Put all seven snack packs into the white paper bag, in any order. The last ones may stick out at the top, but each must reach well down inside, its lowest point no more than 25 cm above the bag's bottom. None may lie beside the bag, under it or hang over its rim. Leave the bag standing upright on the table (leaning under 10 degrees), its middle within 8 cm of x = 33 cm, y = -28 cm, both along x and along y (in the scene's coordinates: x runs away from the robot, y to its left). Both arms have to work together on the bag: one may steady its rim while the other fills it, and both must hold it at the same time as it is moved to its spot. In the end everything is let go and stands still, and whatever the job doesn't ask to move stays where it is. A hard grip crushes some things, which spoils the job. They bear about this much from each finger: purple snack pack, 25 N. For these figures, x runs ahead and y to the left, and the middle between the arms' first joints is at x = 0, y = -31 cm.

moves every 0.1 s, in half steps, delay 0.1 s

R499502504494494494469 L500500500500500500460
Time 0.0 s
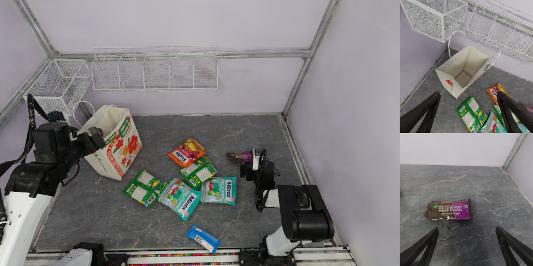C550 R561704374503548588600494500097 L405631355483550585592477532098

R499504509489488488469 L500500500500500500460
R497504515472472473484 L500500500500500500469
R496496524463458462500 L500500500500500500491
R493486515454438453500 L500500500500500500495
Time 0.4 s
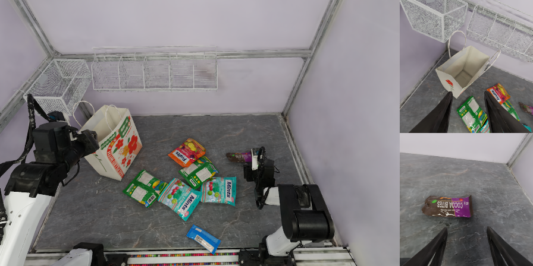C550 R561706375502555583599486507067 L405631355483550585592477532052

R489484491444424450500
R486482467437414454500
R479476451435406460500
R476480460436398470500
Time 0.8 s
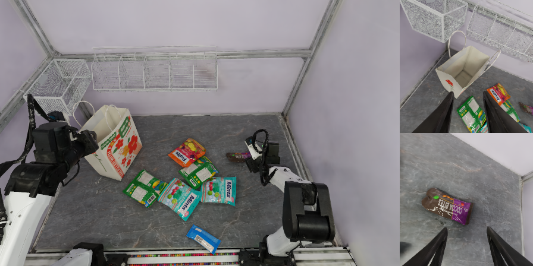C550 R562699380493572569585469542067 L405631355483550585592477532050

R471498471432392480500
R470526490433386492500
R468536498436384504500
R468538491445392515500
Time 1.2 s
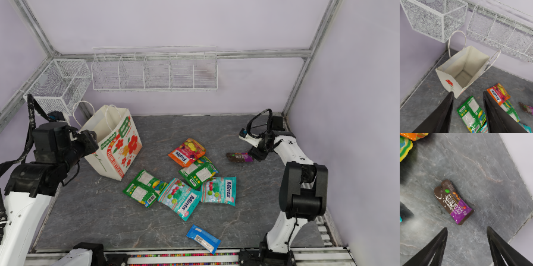C550 R561695386480587545555473579067 L405631355483550585592477532050

R466532478453400524500
R466520457461422527500
R472506448469444525500
R476496441474466521500
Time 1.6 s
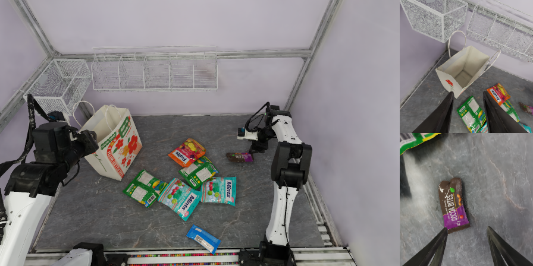C550 R559702394462592512509491599067 L405631355483550585592477532050

R481490449479480517500
R486490460482490512500
R489496466483496511500
R490498472485498512500
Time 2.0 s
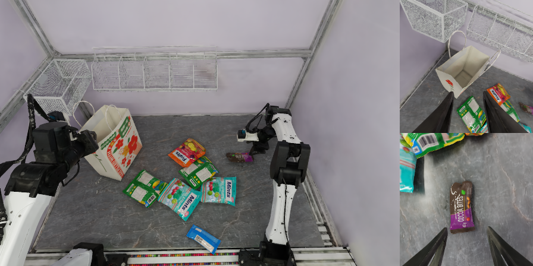C550 R557701391458591504498495600067 L405631355483550585592477532050

R489500474486498510500
R492500476487500508500
R493498481490500505500
R496498488492500505500
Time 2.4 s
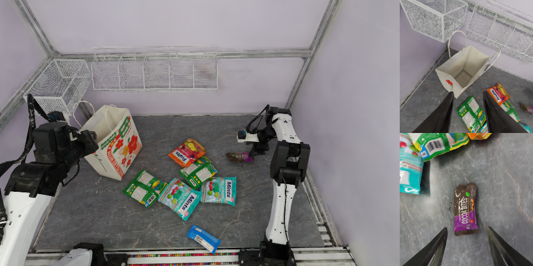C550 R556701389455589500498499600067 L405631355483550585592477532050

R497498493
R501500496
hold
hold
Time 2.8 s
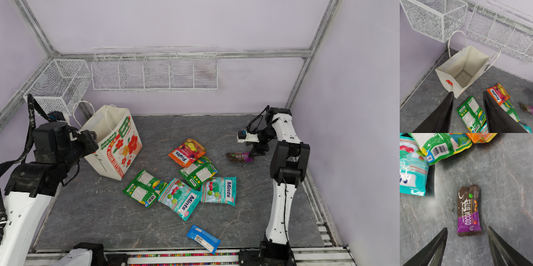C550 R556701387454589497498502600067 L405631355483550585592477532050

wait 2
R497508501
R494516501
R483538501501498498500
R473556501501496498500
R467568503
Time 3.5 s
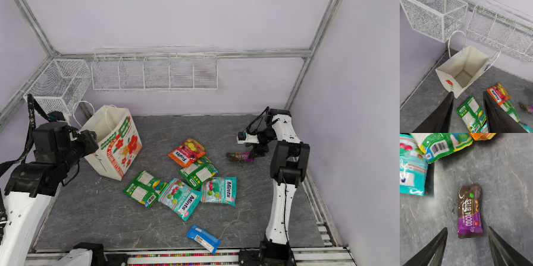C550 R556704387453588496497503600067 L405631355483550585592477532050

R461568508506496499500
R464558512
R470548514
R481532514
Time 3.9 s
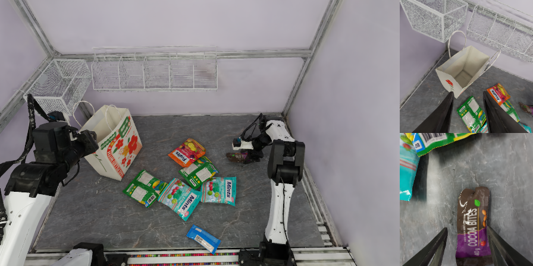C550 R551713386454588495494503600067 L405631355483550585592477532050

R487524508
R490516505
R490514501
R488512500497502501495
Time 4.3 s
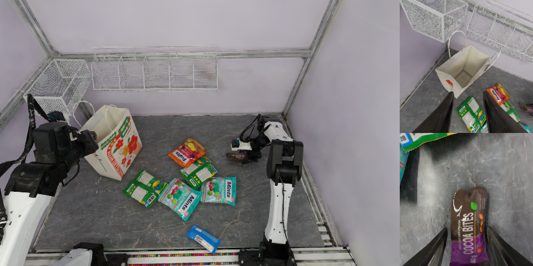C550 R550715387454589498495500600067 L405631355483550585592477532050

R489512498497502501495
R489510498497502501495
R494506498498502499495
R497502501500502500495
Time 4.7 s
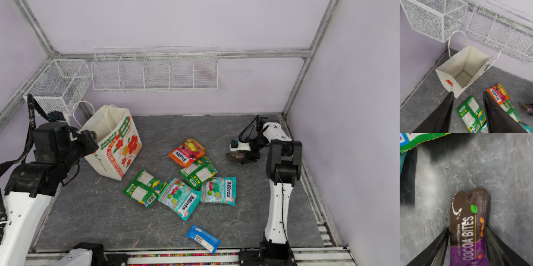C550 R549716387454589497495501600060 L405631355483550585592477532050

R500500500500500500495
R501500498500500500495
R501498498500500500495
hold
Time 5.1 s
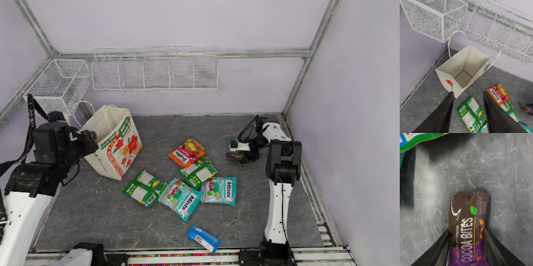C550 R549717387454589497496501600054 L405631355483550585592477532050

hold
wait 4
R502498501500500500495
R502498501500500500495
hold
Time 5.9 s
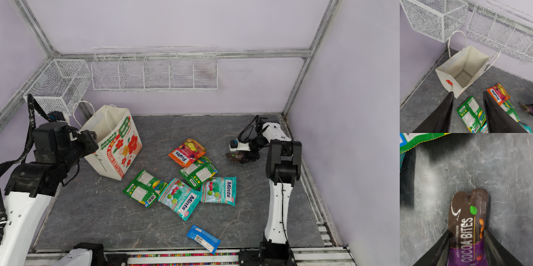C550 R549717387454589497496501600051 L405631355483550585592477532050

R502498501500500500507
hold
hold
hold
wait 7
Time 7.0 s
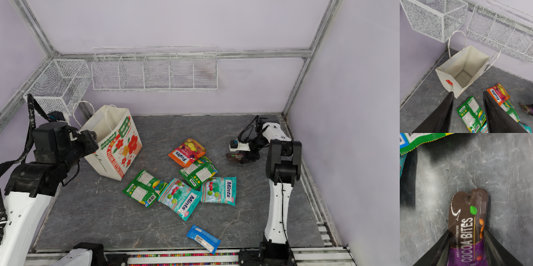C550 R549717387454588496496502600051 L405631355483550585592477532050

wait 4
R501490498
R501480496
R499448490
R500418486
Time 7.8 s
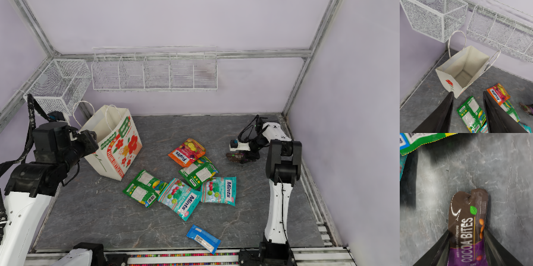C550 R549716387454588496496502600051 L405631355483550585592477532050

R483396489511498498500
R466380494519498496500
R428384508534498496500
R394402517541498496500
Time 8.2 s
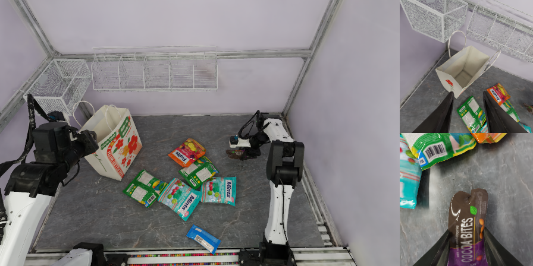C550 R546706386454589499495498600051 L405631355483550585592477532050

R367424521548500500500
R359434530554502504500
R358424532562506511500
R358406534567508518500
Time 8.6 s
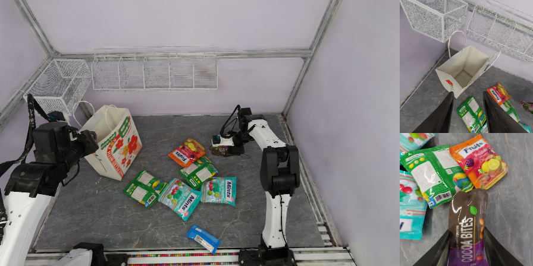C550 R524697385453587511489482598051 L405631355483550585592477532050

R356384523571510527500
R354370512571510537500
R357358493569508545500
R358346479566506552500
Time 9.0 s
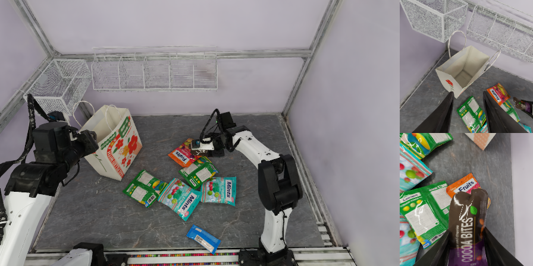C550 R500688380444577529490459591051 L405631355483550585592477532050

R368332462562504562500 L503500499
R374320444560502570500 L503498499
R389310421555500576500 L528492494498516499500
R402300405551498583500 L551484491498530499500
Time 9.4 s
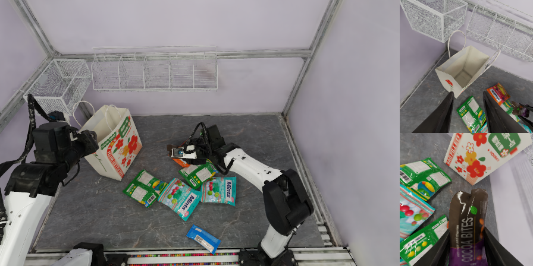C550 R478675367427556538497441581051 L405631355484551585592477531050

R423296390543494588500 L595468476498556499500
R441292381538492592500 L629448462499578497500
R467310397534494584500 L650434438501594498500
R485326414528496578500 L659432420501604498500
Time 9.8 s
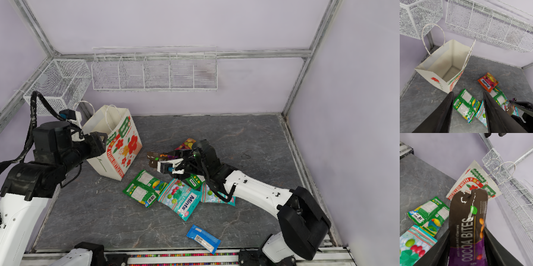C550 R464658347411527536509433573051 L419627351507552585597476507050

R502358456523502560500 L653446401501604498500
R511388486518506545500 L645456391501602498500
R518408502516510534500 L618488400501584498500
R518420502515510529500 L596508412502568497500
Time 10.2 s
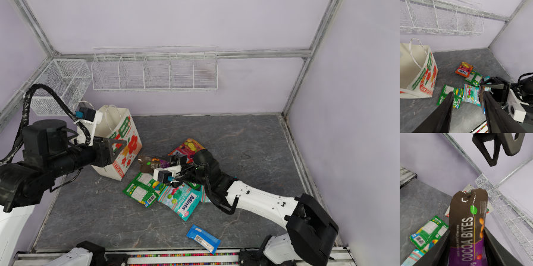C550 R460648338406509532517432571051 L441618338548550572588474459050

R518426502516510527500 L569542442502544497500
R519426503516510527500 L554566468502526497500
R517430504515508524500 L551564502507512497500
R511442502513506520500 L554548528510504495500
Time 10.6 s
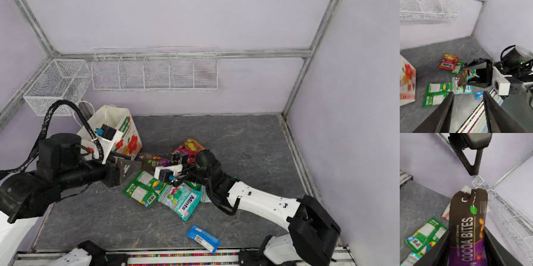C550 R462645338406505534522432570051 L452629327564553556575472441050

R504460501509502515500 L550522547514498493500
R502476501508502510500 L544508553514494493500
R502488501504500505500 L534494546513494492500
R500494500 L526488536513494492500
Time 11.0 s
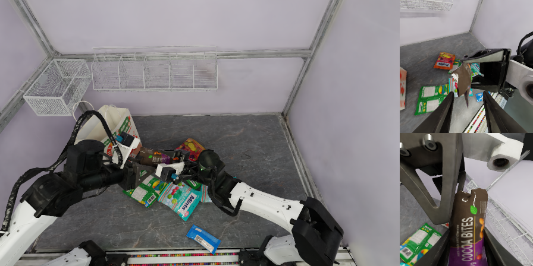C550 R463639338407496536528431566051 L460637331565554554574473439050

L515484524510494492495
L508484517509496494495
L506486513508498495495
L504490512505498496495
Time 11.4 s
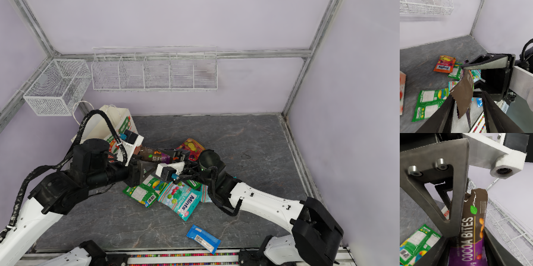C550 R463638339407495536529431566051 L462637333565551557575473439045

L505490510505498496495
L505492510505498496495
L503492509504498498495
L503496507503498499495
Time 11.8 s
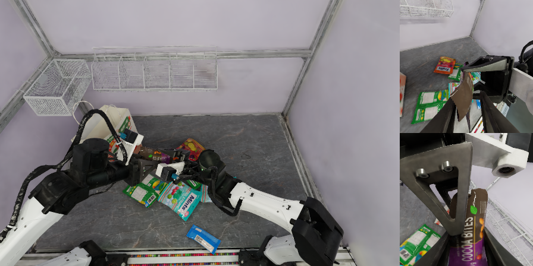C550 R463638339407495536529431566051 L462636334565550558575473439038

L502498504501500498495
L500496500501500498495
L501498498500500500495
L499500497500500500495
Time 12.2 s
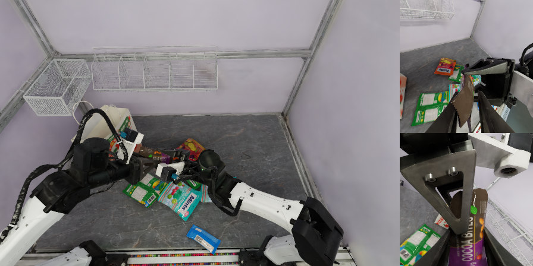C550 R463638339407495536529431566051 L462636335565549559575474439031

L499500497500500500495
L499500497500500500495
L499500497500500500495
L499500497500502500495
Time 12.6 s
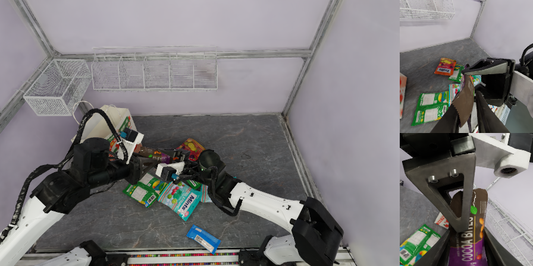C550 R463638339407495536529431566051 L462636335564549559575474439024

hold
L502500497
L502500497
L502500497
L502498497
L502498497
L502498497500502500495
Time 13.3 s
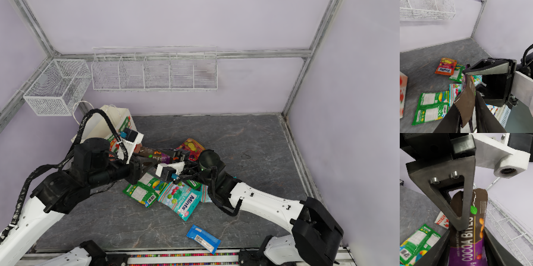C550 R463639339407496536529431566051 L462636335564549559575474440021

L502498497500502500495
L502498497500502500495
L502498497
L502498497
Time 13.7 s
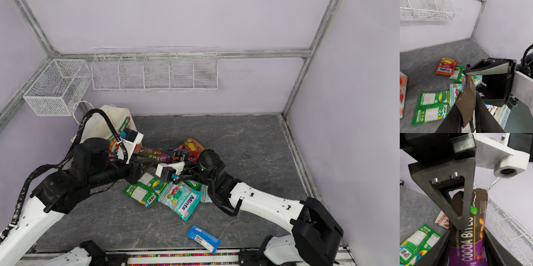C550 R463639338407496536529431566051 L462636335564549559575474440018

L502498497
L502498497500502500507
L502498497
L502498497
L502498497
L502498497
L502498497
L502498497
L502498497
L502498497
L502498497
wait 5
R500500500502500501515 L501498498
R497500501502500501515 L500498500
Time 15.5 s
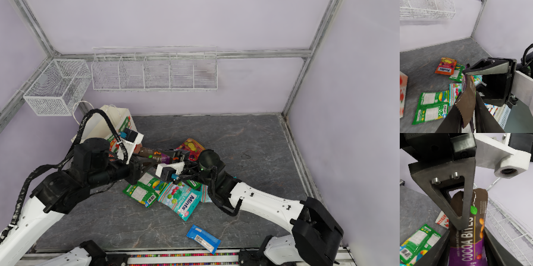C550 R463639338407496536528431566051 L462636335564549559576474440018

R496500502502500501509 L498498503
R497502505 L482498517502492501500
R513502499 L460496532502488501500
R526504493 L442494541502488501500
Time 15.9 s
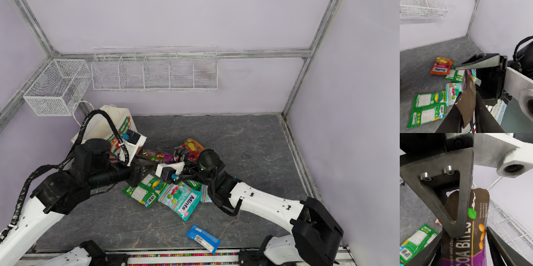C550 R463639338407496536528431566065 L464636333569549554571472435018

R550514475494500498500 L405482562505480503500
R573528461486500496500 L383474574508476505500
R565570440460500488500 L361462581512466510500
R546608430435500479500 L353462583513460513500
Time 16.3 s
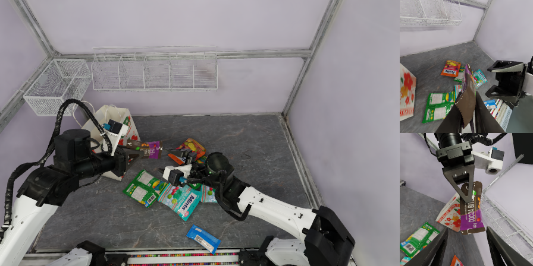C550 R470637335407495537530431566065 L449631341563546563577474442018

R526660419406504465500 L343462572512454518500
R519698412389510454500 L333462566514448519500
R537718410384522444500 L323462549513446520500
R559724409388532437500 L316462538510444521500
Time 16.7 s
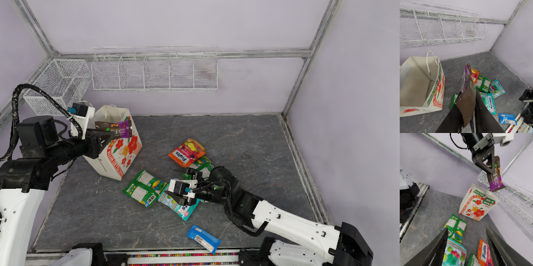C550 R473651320407518532522456587065 L425621352544542580590483459018

R589716410400542430500 L321464526506446523500
R613706411412548426500 L328468519502448523500
R639692419426552423500 L372488539491466521500
R661682425438556419500 L410506561482482517500
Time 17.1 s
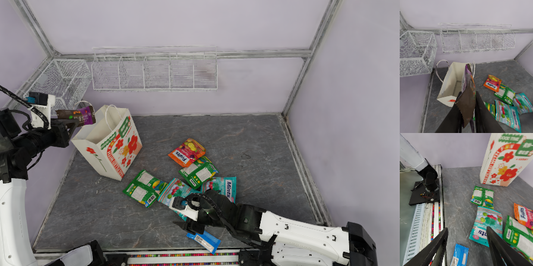C550 R481675304421556525526492596065 L400612357518538591598495483018

R663658444454554425500 L468530601467504514500
R660636456468550429500 L500550624456518512500
R630604477479542444500 L515556617455520511500
R602578490488532456500 L508564594456514509500
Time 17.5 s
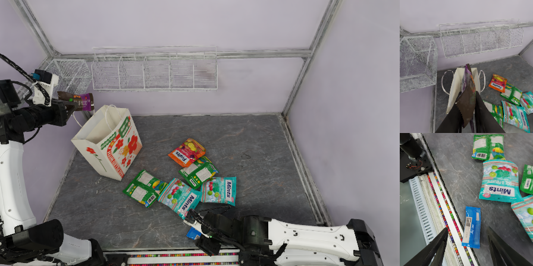C550 R497691295443579523541503591065 L398609371522546586597499476018

R571556501495522468500 L492558545464502508500
R554546502498514477500 L484548513471496508500
R542538501500508481500 L475544491477490506500
R536536500499506483500 L471536493482488505500
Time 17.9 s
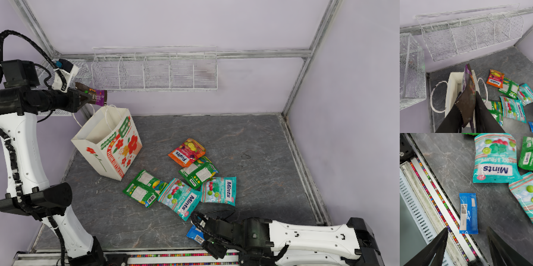C550 R506696293456586524551502586065 L403613384531557576593498464018

R533534500499506483500 L469538499485486505500
R532534499501504484500 L467534503487486506500
R529530500500504486500 L466532504488486504500
R519520500499502490500 L467524503491486506500
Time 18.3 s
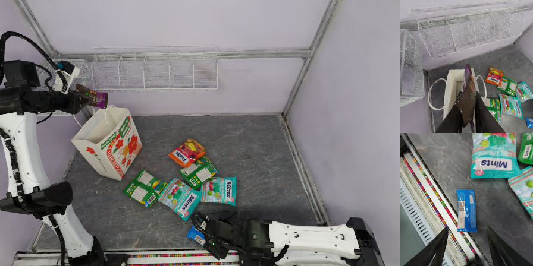C550 R508698293460588525553500585065 L403615383531559574593497464018

R509510501 L470522502492488505500
R503502502 L479518503493490503500
L484508502496494502500
L490500501
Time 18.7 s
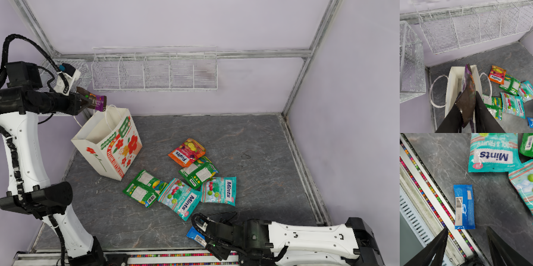C550 R510700293462589525553499585065 L401618384527563573594497467018

L493498500
hold
hold
L502504504
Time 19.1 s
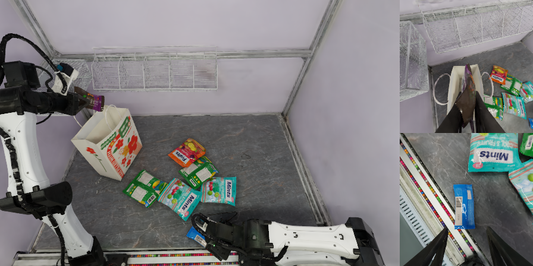C550 R510700293463589525553499585065 L400617383526563574595498468018

L502504504
hold
hold
hold
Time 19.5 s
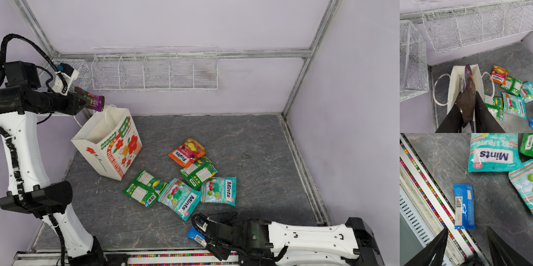C550 R510700293463589525553499585065 L400618384526563573595498468018

hold
L503496499
L503496499
hold
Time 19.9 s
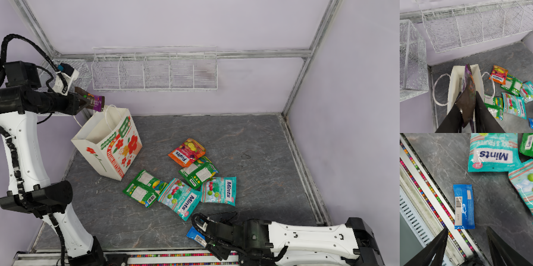C550 R510700293463589525553499585065 L400618384526563573595498468018

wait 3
R493508500 L502514501494500501500
R488516500 L502528501489502502500
R476532504501498503500 L502564504477502506500
R463544505501496503500 L501594506465502510500
